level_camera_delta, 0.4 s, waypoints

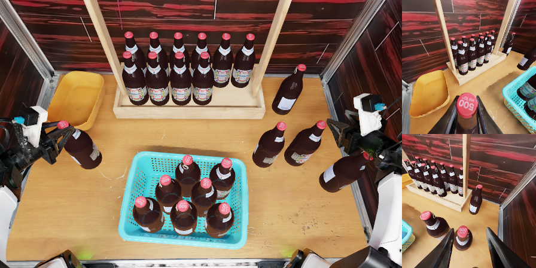R 386 580 371, -34 38 86, 91 -9 41, 56. L -339 620 353, 54 26 80, 83 0 -56, 29. Camera 867, 3 88 48, 100 -3 0

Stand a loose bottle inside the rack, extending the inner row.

R495525488491497507501 L500500500500500500471
